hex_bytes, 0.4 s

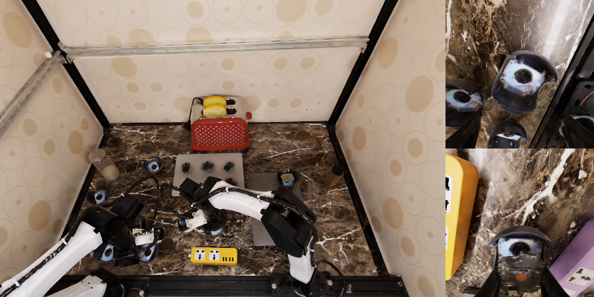R -62 842 309, -2 100 0, -34 -1 94, 41. L -325 821 219, -1 100 -1, 21 -1 -98, 92. Camera 903, -3 79 61, 100 3 0

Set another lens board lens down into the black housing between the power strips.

7F47F2870800800800AB880080080080080080000D
